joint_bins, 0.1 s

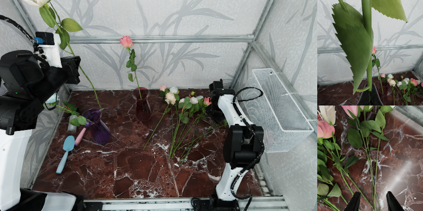R joints -3 108 94 -64 12 56, 399 -359 128, 17 -21 -96, -86 -51 -4, 39. L joints -14 79 118 -46 0 -5, 356 211 546, 96 -25 -13, -24 -97 9, 2. Camera -114 -51 882, 63 -1 -78, -2 -100 0

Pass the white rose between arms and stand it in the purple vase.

127 129 129 127 127 128 109 128 128 128 128 128 128 0
